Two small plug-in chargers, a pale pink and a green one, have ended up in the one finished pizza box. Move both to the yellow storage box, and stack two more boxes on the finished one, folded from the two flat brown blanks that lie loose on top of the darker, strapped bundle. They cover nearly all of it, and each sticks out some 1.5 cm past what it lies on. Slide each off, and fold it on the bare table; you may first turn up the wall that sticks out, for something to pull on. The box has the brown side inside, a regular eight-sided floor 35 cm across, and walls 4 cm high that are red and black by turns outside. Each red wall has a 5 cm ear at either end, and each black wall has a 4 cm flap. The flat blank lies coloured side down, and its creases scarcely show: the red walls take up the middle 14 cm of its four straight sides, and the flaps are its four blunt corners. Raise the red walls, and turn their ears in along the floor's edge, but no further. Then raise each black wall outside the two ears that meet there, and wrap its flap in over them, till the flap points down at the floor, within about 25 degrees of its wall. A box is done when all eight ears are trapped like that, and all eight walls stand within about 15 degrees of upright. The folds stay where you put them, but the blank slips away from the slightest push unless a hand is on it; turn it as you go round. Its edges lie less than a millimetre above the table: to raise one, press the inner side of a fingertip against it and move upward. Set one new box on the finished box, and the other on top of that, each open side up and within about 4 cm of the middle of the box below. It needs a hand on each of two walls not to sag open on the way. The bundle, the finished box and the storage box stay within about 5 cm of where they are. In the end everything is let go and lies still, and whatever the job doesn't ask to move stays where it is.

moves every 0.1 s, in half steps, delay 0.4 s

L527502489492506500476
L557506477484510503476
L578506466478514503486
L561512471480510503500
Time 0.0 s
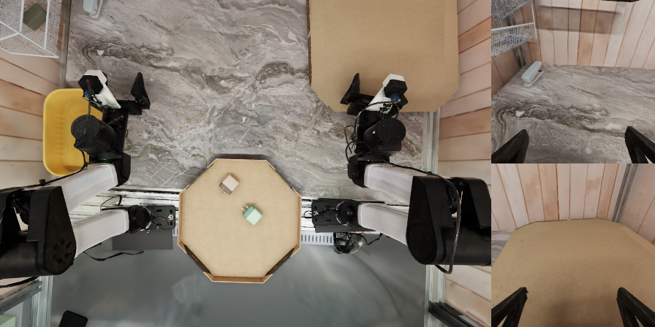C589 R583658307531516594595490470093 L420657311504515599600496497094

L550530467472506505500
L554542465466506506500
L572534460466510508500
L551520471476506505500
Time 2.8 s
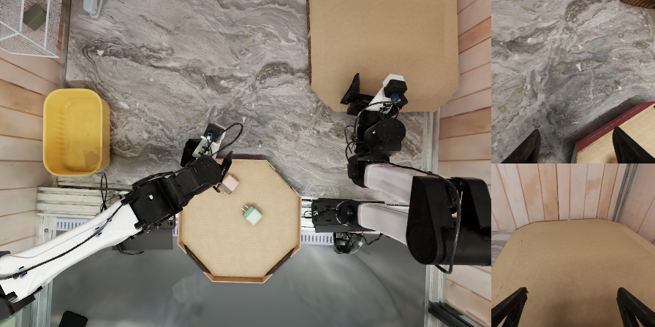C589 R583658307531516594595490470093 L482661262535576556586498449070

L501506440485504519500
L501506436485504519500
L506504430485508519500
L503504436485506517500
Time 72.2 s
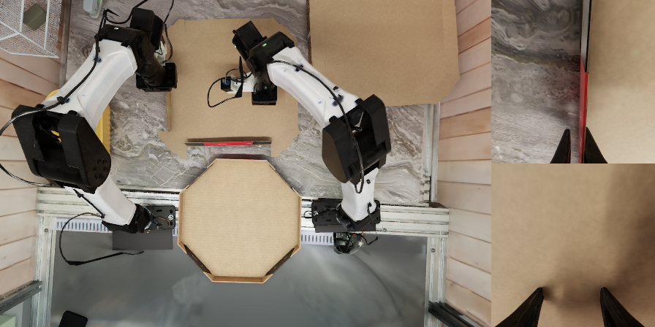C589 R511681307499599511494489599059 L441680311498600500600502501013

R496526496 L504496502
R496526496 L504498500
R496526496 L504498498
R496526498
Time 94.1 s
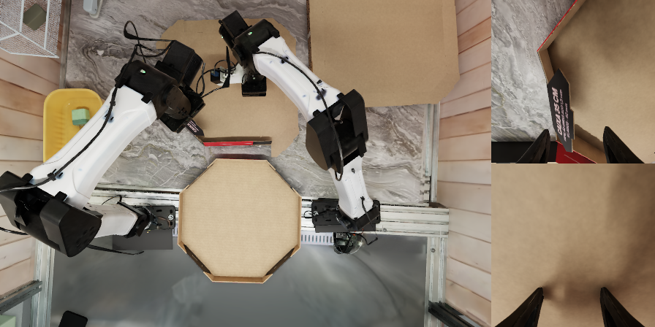C589 R504681313500599511492489599059 L462661286500600502571499571052

R494530492 L490554491494500504500
R494530492 L502584506492500504500
R494530492 L511588515496500504500
R494530492 L515578523
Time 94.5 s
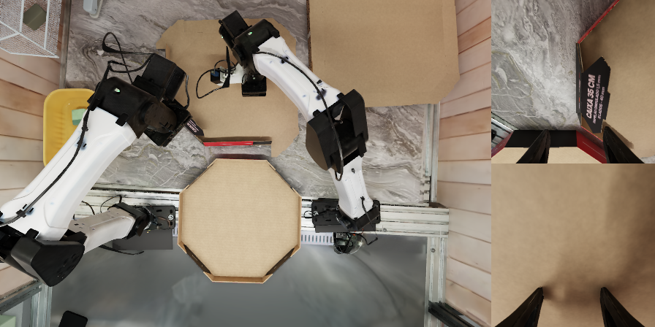C589 R504681313500599511492489599059 L455657278500600503570498571052

R494530492 L513564521
R494530492 L509540514
R494530492 L504536504500500502493
R494530492 L500534498498500502493
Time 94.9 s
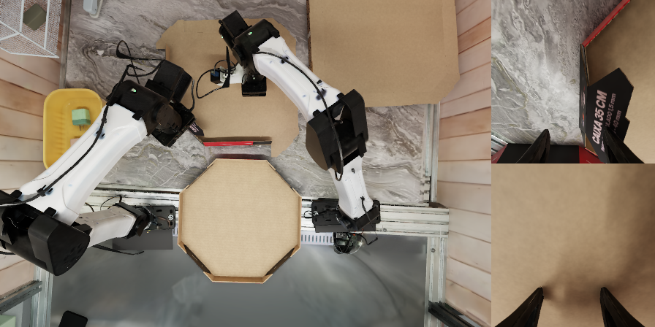C589 R504681313500599511492489599059 L456670279498600499570502571052

R494530492 L496538492496498502495
R494530492 L493534488
R494530492 L495528490496498504488
R494530492 L498524494496498504489
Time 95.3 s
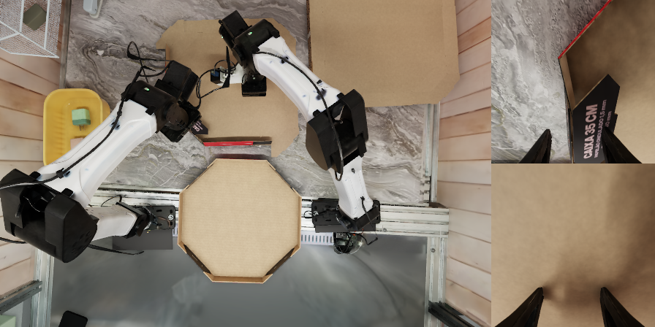C589 R504681313500599511492489599059 L458675283499600502570499571046

R494530492 L496520492496500504493
R494530492 L491516488494500504492
R494530492 L489510487496500504492
R494530492 L489506487496500504488
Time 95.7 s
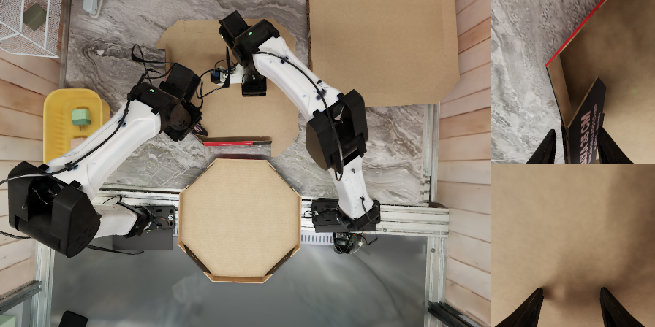C589 R504681313500599511492489599059 L459678283500600502570499571035

R494530492 L491504488498500502492
R494530492 L491498488498500502487
R494530492 L491494488500500500491
R494530492 L493494490500500500482
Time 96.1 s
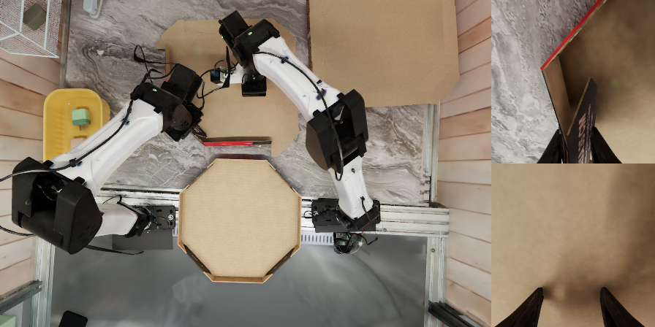C589 R504681313500599511492489599059 L458679283498600500570501571025

R494530492 L496496494500500498486
R492532490 L498498496502498498495
R492532490 L500498500502498496495
R492532490 L500498500502498496495
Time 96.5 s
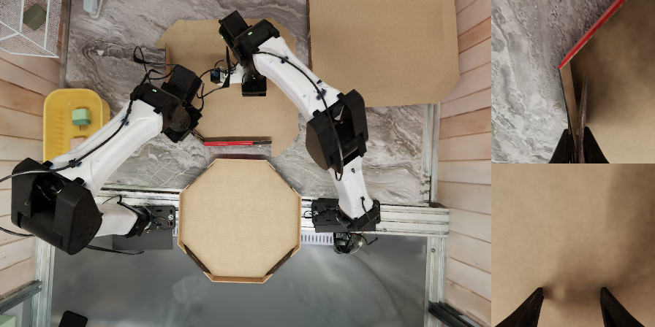C589 R504681314500599512492488599059 L457679281496600499570504571005

R492532490
R492530490
R492530490
R492532490
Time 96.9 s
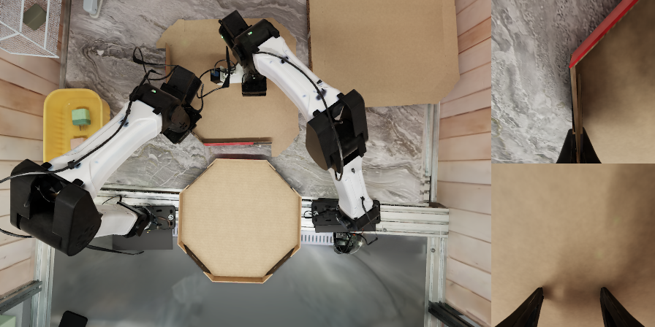C589 R504681314500599512492488599059 L457679281496600499570504571005

R492530490
R492532490
R492530490
R492530490
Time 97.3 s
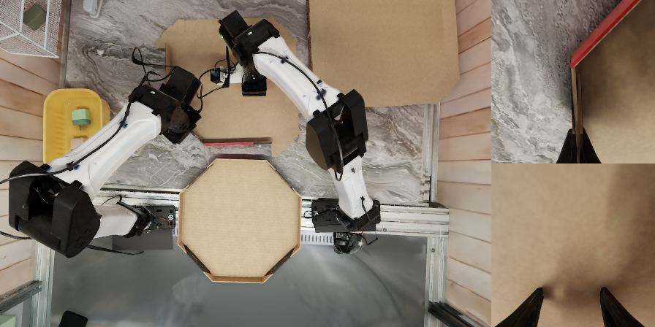C589 R504681314500599512492488599059 L457679281497600500570502571005

R492532490
R492532490
R492530490
R492530490
R492532490
R492530490
R492532490
R492530490
R492530490
R492532490
R492502490 L502488500
R492470490 L500478500
R492450492 L500472500
R492424492500502502500 L487476515
R497406488500502504500 L467486530500504506495
R503400484500502504500 L452494540501504512495
R505414486 L458500532501506514495
R505432486 L457506524499508514495
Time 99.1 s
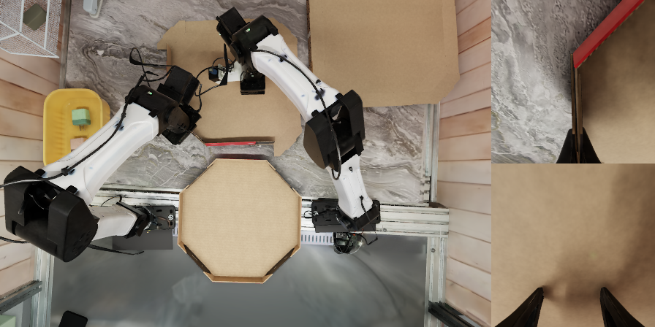C589 R503677315500599512492488599059 L459676280502600499569499572005

R505446484 L451514519497510516495
R503448488 L444510509497508516495
R501448490502504506500 L446506501499508516495
R498452494504502506500 L458504496499510516495
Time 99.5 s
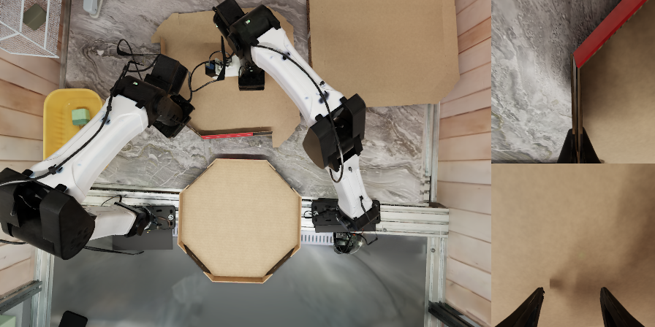C589 R503671315500599512491488599059 L456673285505600501568496573005

R496458496504502506500 L466512494499510516495
R496476498 L470518496499508516495
L472524497499506516495
R500510498 L474520501501506514495
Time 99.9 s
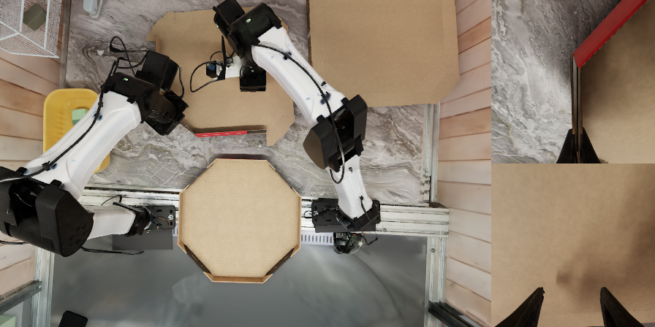C589 R503668313500599511492489599059 L451674286504600500568497573005

R500512498 L474522505503506514495
R500512500 L474526505501506514495
R500512500 L474528503501504514495
R500512500 L474524503501504516495
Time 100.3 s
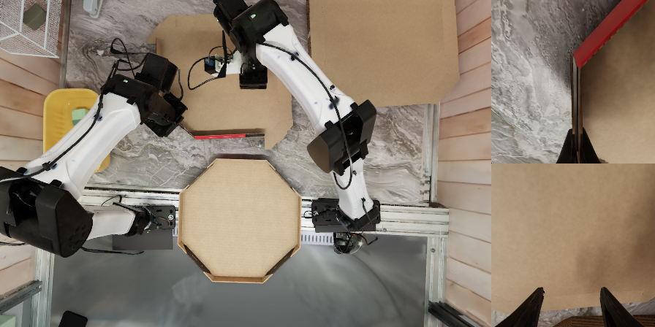C589 R503663313498599513493487599059 L451675285504600499569498572005

R500512500 L474524501499504516495
R500512500 L474520501499504516533
R500510500 L474520501499504516533
R500510500 L474520499497504516524
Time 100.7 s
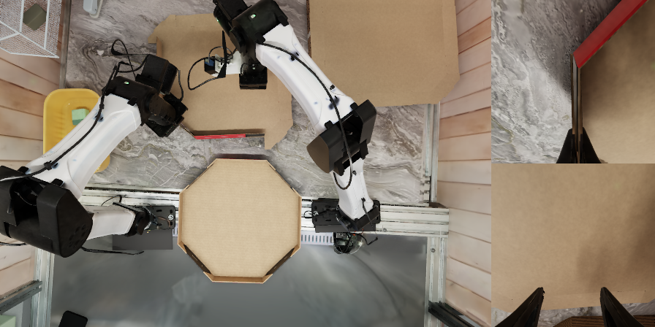C589 R503663313498599513493487599059 L451676285504600500569497572005

R500510500 L472520495495504516500
R500510500 L472520493495504516500
R500510500 L474516495497504514500
R500508500 L480508495499502512500
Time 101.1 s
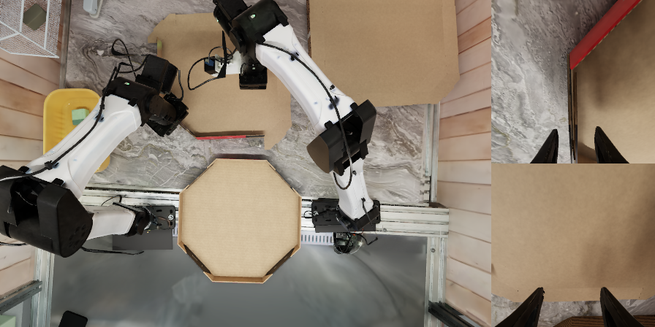C589 R503663313498599513493487599059 L451676286505600502569495572036

R500506500 L488502499498500508500
R500504500 L494500498
hold
hold
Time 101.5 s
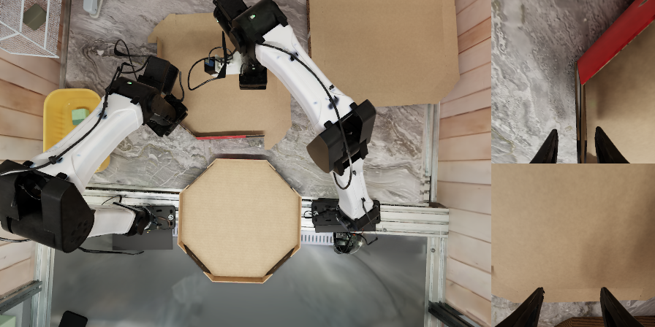C589 R503664313498599513493487599059 L448679286500600500571500571036

L502496502
L504496502
L504496504
L504496504
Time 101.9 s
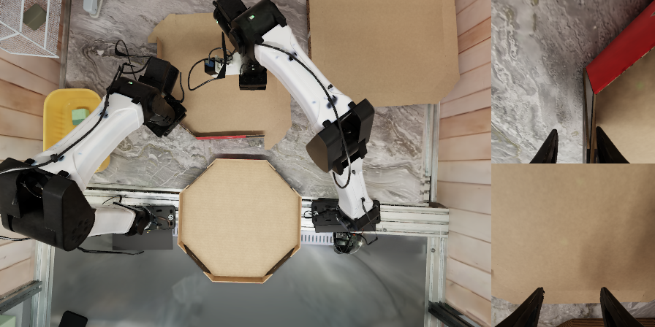C589 R503665313499599512493488599059 L447679285497600499571503571036

L504496504
L504498504
L504498504
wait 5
R500476502502516502500 L500470500
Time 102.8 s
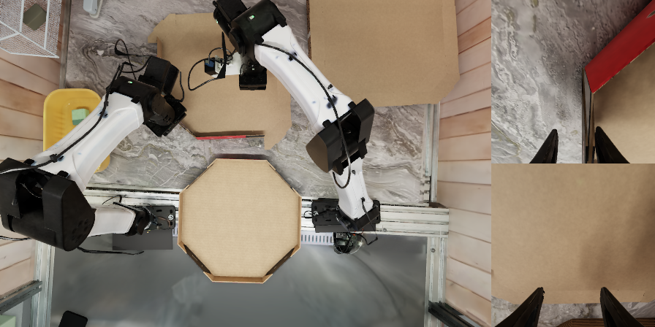C589 R503665313499599512493488599059 L447679286497600500571502571036

R500452502504532506500 L500442500
R512456503504546506520 L500416498
R526472503500554504520 L500402494
R536480502498554502511 L511426513500502498523
R538478504500554502500 L524460535498502500523
R536470508504548504500 L526490539496502500513
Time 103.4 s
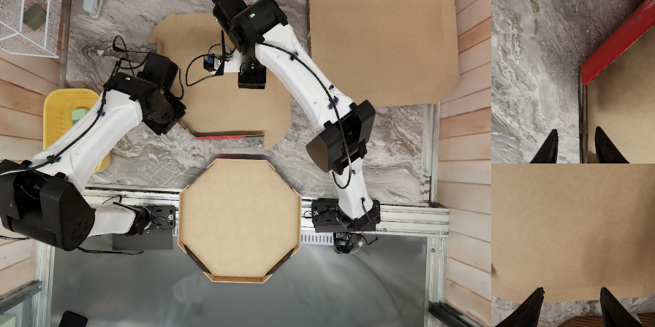C589 R502662314498599514503486599068 L448674287497600500571502571036

R537466510502546504500 L530512547492500502500
R535464514502546504500 L535514550492500502500
R531466512500542502500 L537506550
R533466512500544504500 L539506554
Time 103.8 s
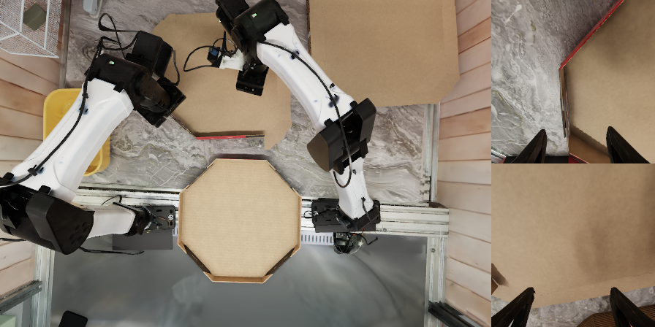C589 R506665313504599510525490596079 L451663294499600503570499571059

R535472510502546504500 L539506552
R532482506500542502500 L536506548
R532482504500540502500 L525538525
R528474509504538504500 L512568497492502502500
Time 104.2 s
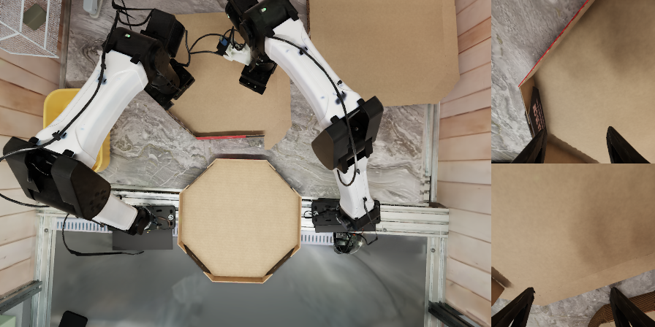C589 R509663315506599508543490590079 L456665304498600502570500571059

R530474508504538506500 L503590488494502500500
R526472509506532506500 L506580492
R531468512508540508500 L508558498
R533468514508546508500 L510532505
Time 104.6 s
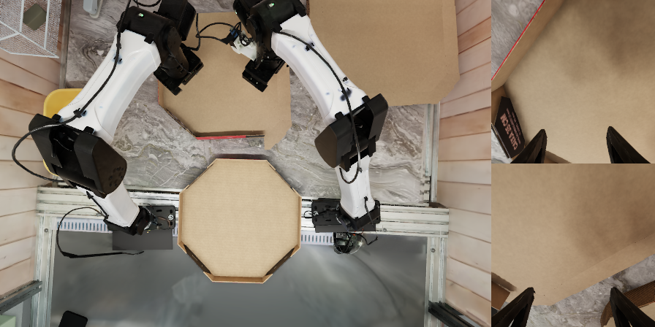C589 R513665316509600505559491581079 L460668311498600501570501572059

R539470516508554508500 L510522503
R541470520508558506500 L508522498
R543472518508560506500 L506524494
R541472518508562506500 L506526492
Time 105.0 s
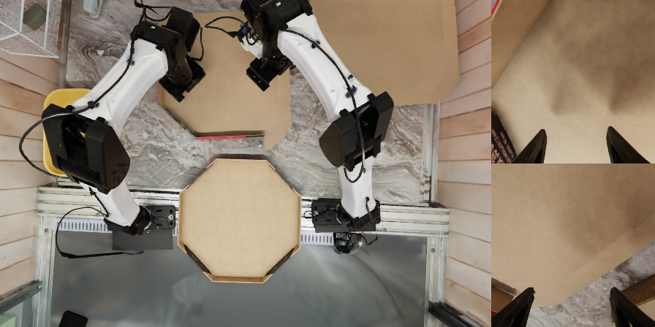C589 R517666316510600502571492570079 L459677311497600499570502571059

R529502513508562508500 L506526492
R517526513508560508500 L506526492
R507524512510546507500 L505526490
R501524520512540507500 L503526490
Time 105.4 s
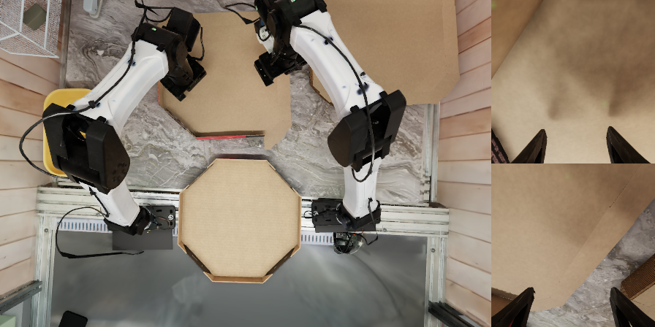C589 R523666317510599498587492548079 L460678311498600501570501571059

R499518524514538507500 L503524490
R501516522512536507500 L503524490
R503512520512532505500 L503524490
R503500522512524505500 L503522488
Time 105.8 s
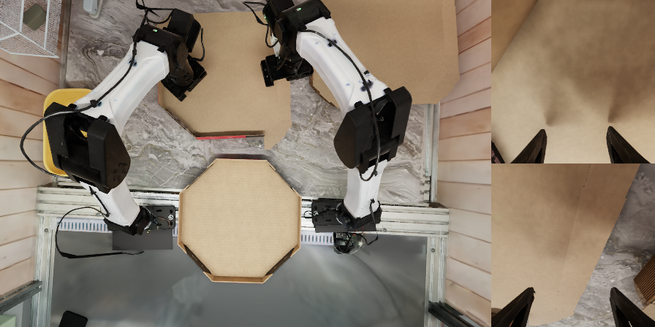C589 R525674316510599495596492527079 L460679312498600501570500571059

R505498520510516503500 L503522490
R507498518510510503500 L503522488
R509502514508508504500 L503522490
R511506511506506502500 L503522488
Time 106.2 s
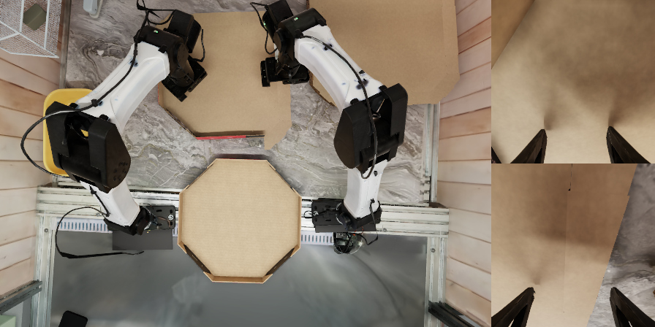C589 R525680317509600495599492514079 L460680312498600502570500571059

R511506511506506502500 L503520490
R509510512506504502500 L503520488
R510514509506504502500 L503520488
R510514509504504502500 L503520488
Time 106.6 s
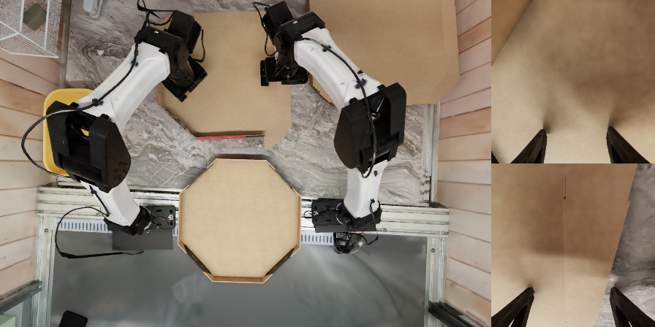C589 R525681317508600497599493511079 L460681312498600502570500571059

R510512509 L503516490
R510512509 L504514492
R510514509 L504514492
R510512509 L504514492
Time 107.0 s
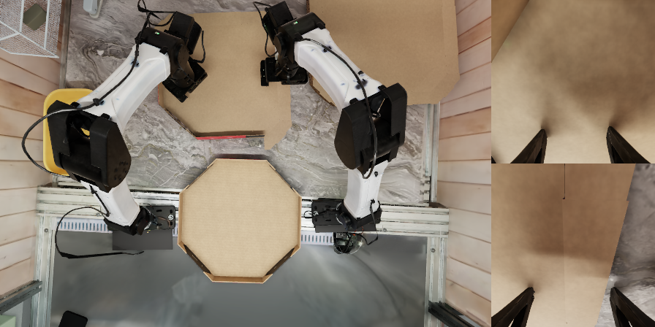C589 R525681317507600498599493511079 L460682311498600501570501571059

R510512509 L504514492
R510514509 L504514492
R510512509 L504514492
R510512509 L504512492
R510512507 L504514492
R510514507 L504512492
R510512509 L504512492
R510512509 L504514492
R510512509 L504514492
R503512512502502498494 L506520496
R495510514502502498494 L508526500
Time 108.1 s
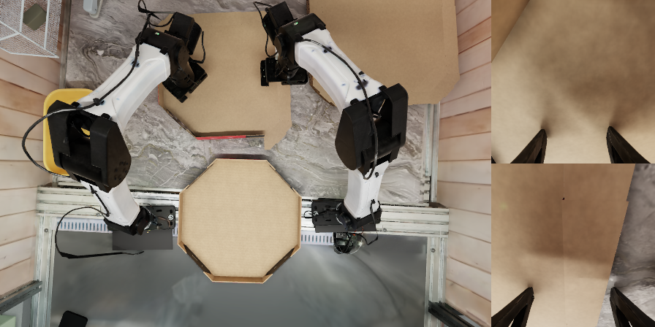C589 R525681317507600498599493511079 L460682311498600501570501571059

R495510514502502496490 L508526500
R493510512502502498493 L508526500
R497510510502502496490 L508526500
R494510508502502496493 L508526500
R492510508504502496490 L508526500
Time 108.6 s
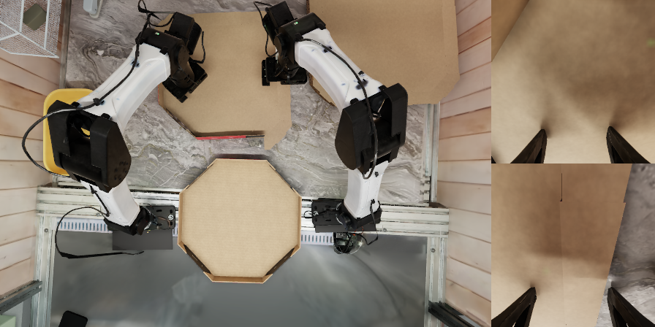C589 R525681318508600498599493510071 L460682311498600501570501571059

R490510507502500498493 L506526500
R492510506502500498490 L506526500
R492512506502500498493 L508526500
R490510507502500492494 L508526502
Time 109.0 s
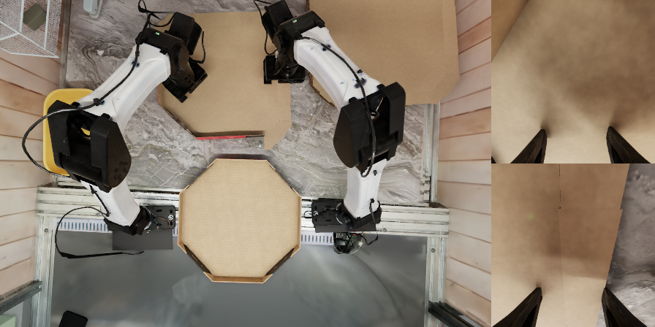C589 R525681319509600498599491509060 L460682311498600501570501571059

R488510507503498488500 L508526502
R488506505503498476500 L506526502
R488504505504498468500 L508526502
R490502505504498460500 L508526502
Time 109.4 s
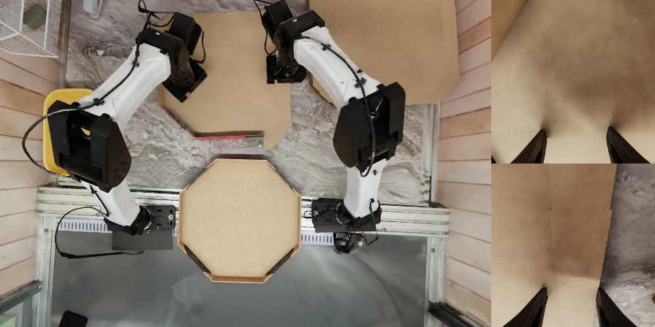C589 R526681319512599498599488508050 L460682311498600501570501571059

R490502507506498456500 L508526502
R490506505505498480500 L508526502
R492512504504500506500 L508526502
R494518504504500532517 L508526502
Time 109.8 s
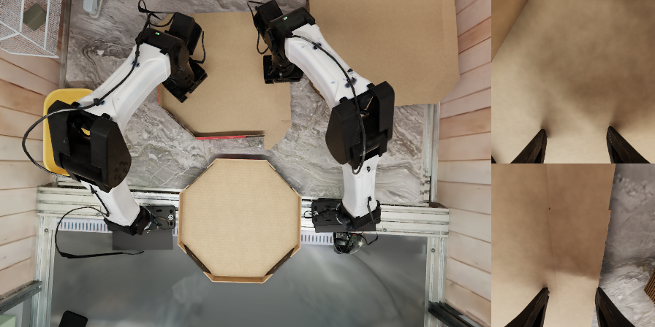C589 R525680319526597498596474509049 L460682311498600501570501571059

R494522504500500546517 L508526502
R484522505499500550510 L508526502
R474518505498496546500 L508526502
R468512506502496532485 L508526502
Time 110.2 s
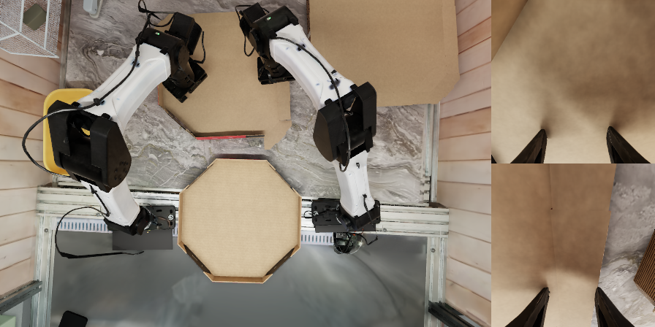C589 R525679319534594501594466509055 L460682311497600501570501571059

R464508504501494520485 L508526502
R466494504503494514490 L508526502
R472480503503496514500 L508526502
R472464503503496522500 L508526502
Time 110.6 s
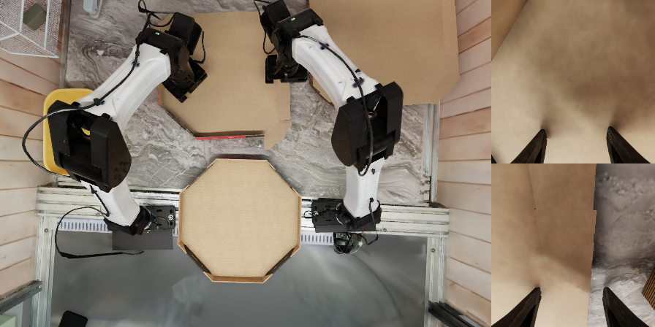C589 R527681319513599497599487507058 L460682311497600501570501571059

R470450504504496530500 L508526502
R464442504502496538495 L508526502
R458436504504496542495 L508526502
R458442504508496532489 L510526503
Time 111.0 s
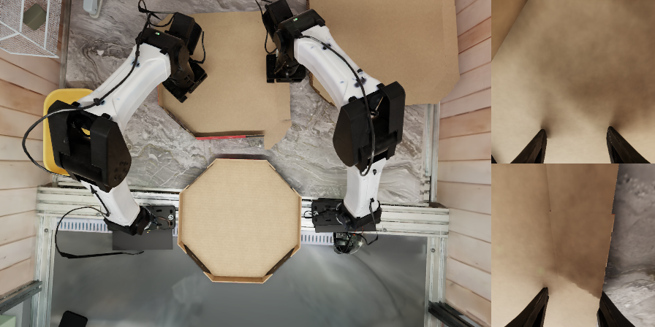C589 R525681319510600498599491507049 L459682311497600501570501571059

R458452502507496520491 L510524503
R470470504508496498485 L510524501
R482482505509496482489 L510524503
R490484507509496480494 L510524503
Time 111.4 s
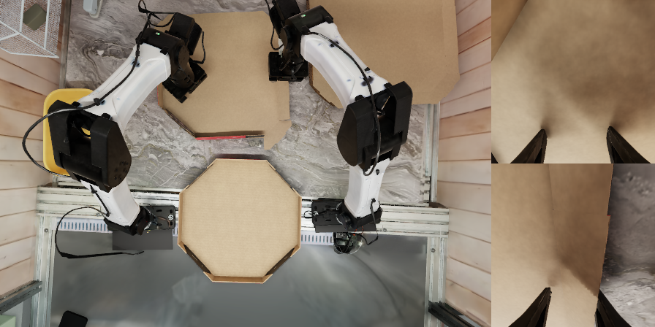C589 R524678319498600495600502506041 L459682311497600501570502571059

R504498504505498480487 L508524504
R516506501503502482487 L508524504
R518508503501502482493 L510524503
R516508503503502484500 L510524503
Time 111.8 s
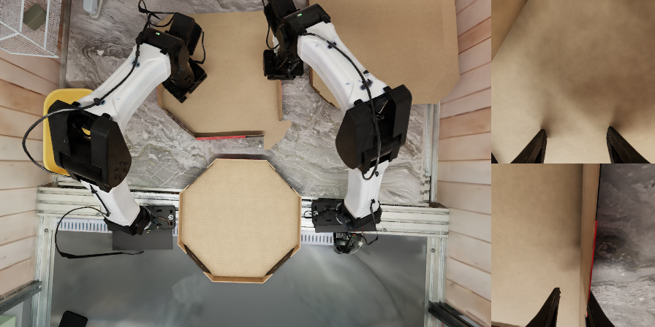C589 R520676319500600498600500509026 L459682311497600501570502571059

R512504503501500486500 L510524503
R512498503503500490492 L510524503
R512494503504500492492 L510524503
R510492503504500494491 L510524503
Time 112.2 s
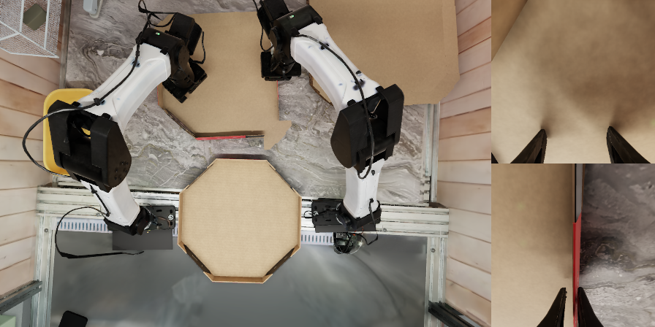C589 R521678319507600498599493509014 L459682311497600501570502571059

R508492502 L510524503
R506492502 L510524503
R506492502 L510524503
R506492502 L510524503
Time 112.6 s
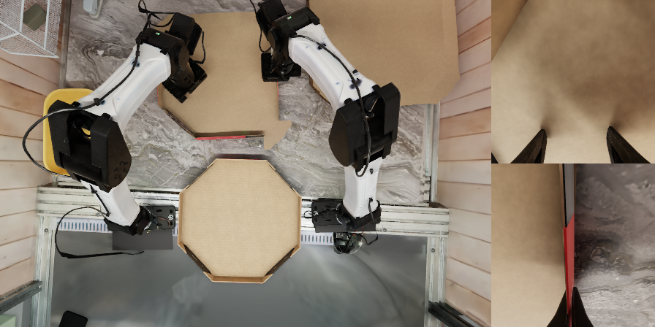C589 R522679319510599498599490509001 L459682311497600501570502571059

R504492502502500496514 L508524504
R506492502502500496513 L510524503
R504492502502500498510 L510524503
R502492500 L510524503
R500492500 L510524503
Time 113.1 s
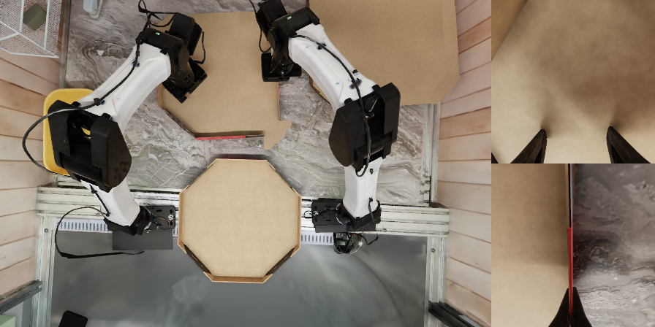C589 R522679319510599498599490509003 L459682311497600501570502571059

R498494500 L510524503
R498494500 L510524503
R498494502 L510524503
R498494502 L510524503
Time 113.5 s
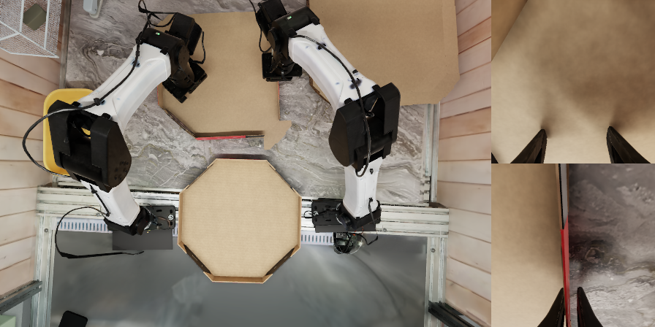C589 R523679320512599499599488509013 L459682311497600501570502571059

R498494502 L510524503
R498494502 L510524503
R498494502 L510524503
R498494502 L510524503
R498494502 L510524503
R498494502 L510524503
R498494502 L510524503
R498494502 L510524503
R498494502 L510524503
R498496502 L510524503
L510524503
L510524503
L510524503
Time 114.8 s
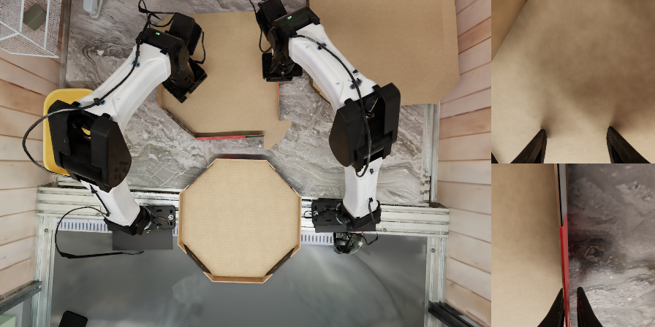C589 R523678320512599499599488509013 L459682311497600501570502571059

L510524503
R500502500500500498486 L510524503
R500502500500500498486 L510524503
L508524504
R506502500 L508526502
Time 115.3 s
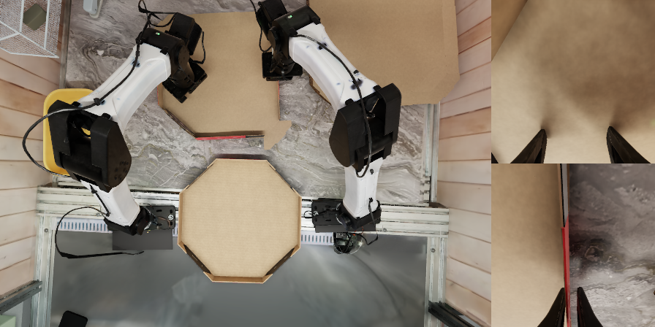C589 R523678320512599499599489509013 L459682311497600501570502571059

R504502500 L508526502
R504502500 L508524502
R504492500 L508494502
R504480502 L508466502
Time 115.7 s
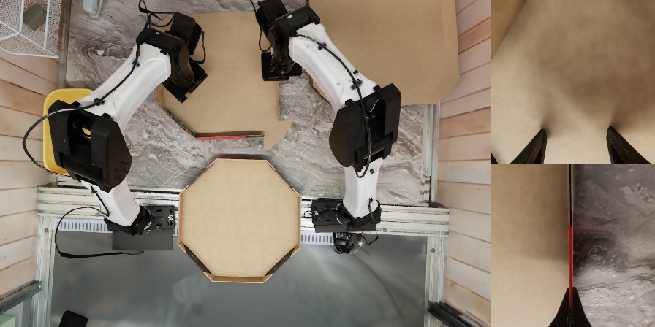C589 R522678320510599499599490509001 L460682311497600501570501571059

R502474502 L508446502
R512482507500494500499 L506420502
R523494511500486500499 L500400502
R529502513498482500499 L498398498
R539502520498476500499 L496422492
R545502526500472502499 L493446488
R545506528500470502499 L493460488
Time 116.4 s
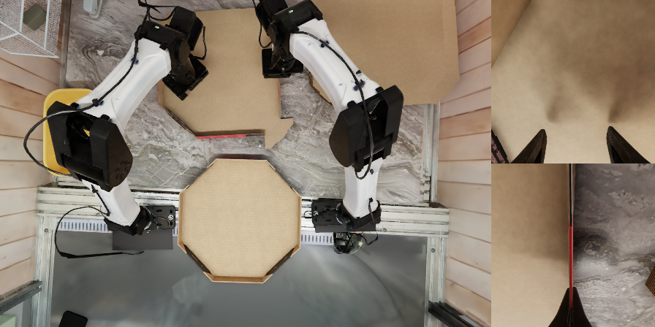C589 R523674320512599500599488511001 L461675312498600500570501571059

R541510524498468502499 L496462496
R529510519498472502499 L498462500
R519516515498480502499 L498462502506500500500
R514528509496488500499 L500464504506500500500
